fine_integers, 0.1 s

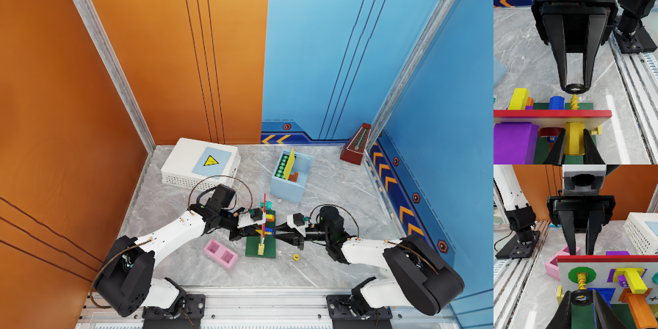R 198 -38 148, 6 99 -16, 100 -5 2, 24. L 204 30 145, -6 -81 -58, -100 7 0, 18. Camera -127 61 900, 64 0 -77, 0 -100 0
19769,-3802,14790,-13612,-13085,-11813,2377,20354,3004,14476,15772,-16963,8148,1816

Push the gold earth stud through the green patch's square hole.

19968,-3621,14233,-13968,-12923,-11630,0,20354,3005,14476,15765,-16963,8155,0
